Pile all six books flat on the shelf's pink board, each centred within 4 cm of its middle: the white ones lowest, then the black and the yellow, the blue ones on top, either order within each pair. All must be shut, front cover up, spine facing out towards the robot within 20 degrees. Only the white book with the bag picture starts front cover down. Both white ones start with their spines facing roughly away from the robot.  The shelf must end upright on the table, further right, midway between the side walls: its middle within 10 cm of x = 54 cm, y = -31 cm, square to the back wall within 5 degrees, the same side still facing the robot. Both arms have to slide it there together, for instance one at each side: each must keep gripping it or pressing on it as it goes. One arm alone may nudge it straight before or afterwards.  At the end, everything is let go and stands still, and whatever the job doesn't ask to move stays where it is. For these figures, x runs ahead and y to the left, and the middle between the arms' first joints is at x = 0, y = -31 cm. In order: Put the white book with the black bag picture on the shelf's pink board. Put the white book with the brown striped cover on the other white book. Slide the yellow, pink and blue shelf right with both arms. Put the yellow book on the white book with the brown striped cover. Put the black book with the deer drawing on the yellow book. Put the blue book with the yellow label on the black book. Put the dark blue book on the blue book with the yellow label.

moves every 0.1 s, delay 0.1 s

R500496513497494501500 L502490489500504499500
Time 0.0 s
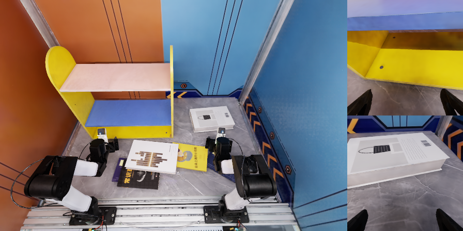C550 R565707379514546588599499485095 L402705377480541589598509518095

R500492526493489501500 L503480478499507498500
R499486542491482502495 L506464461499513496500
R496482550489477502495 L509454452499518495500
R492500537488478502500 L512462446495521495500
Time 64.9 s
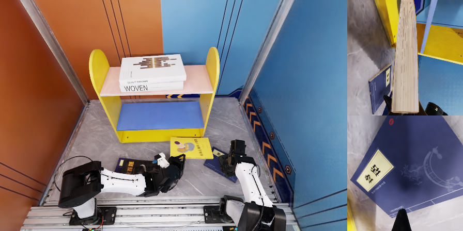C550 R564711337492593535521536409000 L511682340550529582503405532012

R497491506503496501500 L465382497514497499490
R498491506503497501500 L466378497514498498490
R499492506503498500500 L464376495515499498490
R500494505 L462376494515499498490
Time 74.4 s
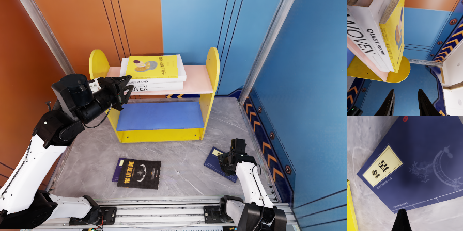C550 R563709339489592536525538411000 L462587359551508585494401513033

L503584504481495514500
L507599518477496519500
L500605523474495522494
L493612521471495524494
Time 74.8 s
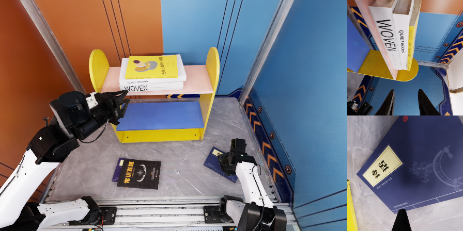C550 R563709339489592536525538411000 L460602355548518586500402520032

L486617515468496526492
L483619508466497526495
L479621499464498526493
L475622492462499526495
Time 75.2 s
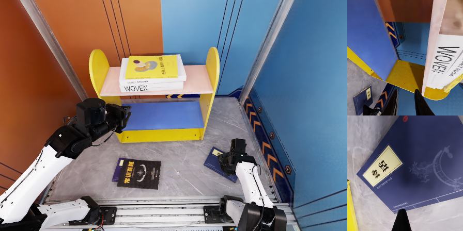C550 R563709339489592536525538411000 L455627360537543582514410541023

L469620482460499525493
L465617475459499524495
L462614464457499523493
L459610456456499522495
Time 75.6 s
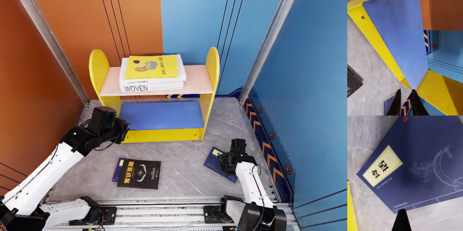C550 R563709339489592537525538411000 L446655359525570567527428565014

L457603445454499520495
L455598436453498519500
L455588427452498517500
L456580421451498516500
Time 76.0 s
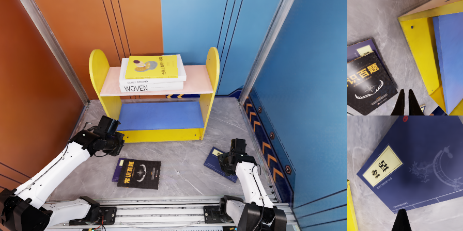C550 R563709339489592537525538411000 L436680350512590543532456584007

L462569425456498513493
L468560429460498511493
L477556441467499509500
L483553452473500507500
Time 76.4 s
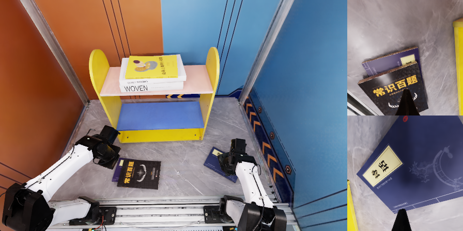C550 R563709339489592537525538411000 L427698337504598517532482593000

L488549462478500506500
L490544469482500505500
L491534472484499505500
L491527472484499505500
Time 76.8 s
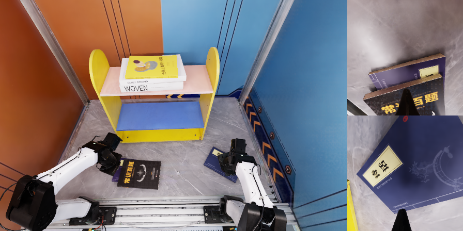C550 R563709339489592537525538411000 L426710333503599510533489594000

L490520471484499505500
L490517468483499505500
L489515466482499506500
L488515464481499506500
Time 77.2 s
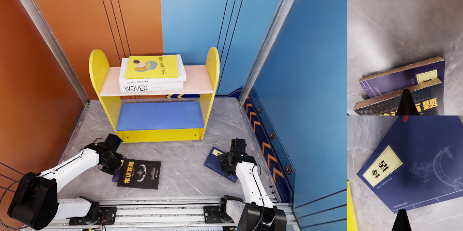C550 R563709339489592537525538411000 L426712335504599513533486594000

L488515464481499506500
L488515463480499506500
L488512466482499506500
L490507470485499505500
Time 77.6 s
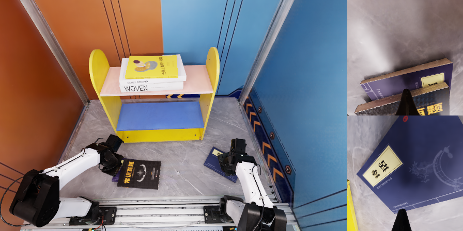C550 R563709339489592537525538411000 L426715333503600508533491594000

L491502475489499504500
L493501480491499503500
L494501484493499502500
L496500489495499502500
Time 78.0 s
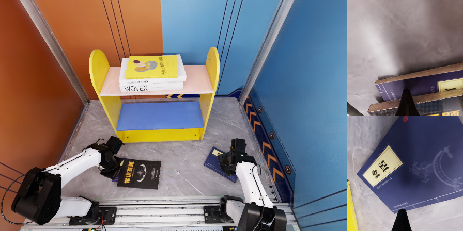C550 R563709339489592537525538411000 L424716329500600501533499594000

L497500493497499501500
L499499497
hold
hold
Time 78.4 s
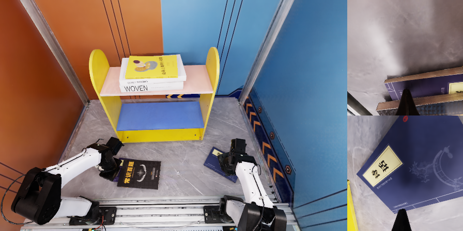C550 R563709339489592537525538411000 L424716326499600497532504595000

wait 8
L506499501500504500500
L512499502501507500500
L520498502500511500500
L525498503501513500500
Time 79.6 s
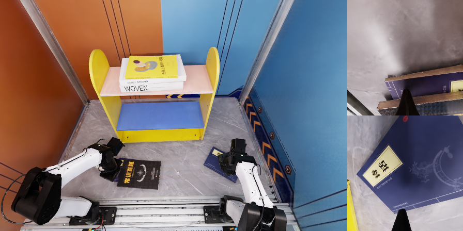C550 R563709339489592537525538411000 L425716325499600496535504594000

L530497505501514500500
L535498506501515499500
L538498507501515498500
L539498508501514498500
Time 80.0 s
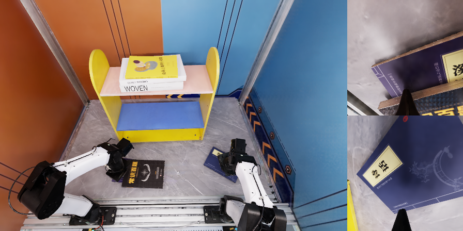C550 R563709339489592537525538411000 L433716326496600496549506587000

L540498508501513497500
L541498508501513497500
L541498508502512497500
L542498508502512497500
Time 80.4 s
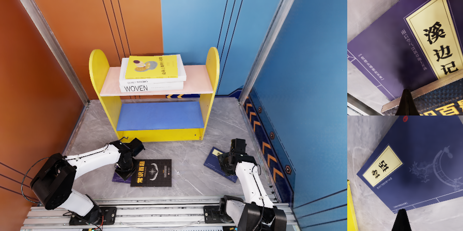C550 R563709339489592537525538411000 L444716327495600496561506579000

L542499507501511497500
L542499507501510497500
L541499507501510498500
L541499506501509498500
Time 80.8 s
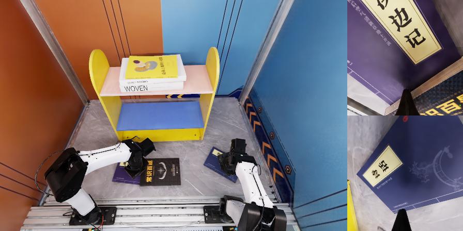C550 R563709339489592537525538411000 L455715329495600497570506571000

L541499505501509498500
L540499504500508498500
L537499504500507498500
L536500504500507498500
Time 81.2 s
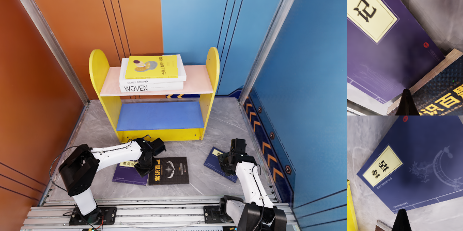C550 R563709339489592537525538411000 L465715330495600498576505565000

L524501501500505499500
L512501500
L500481498
L494461498
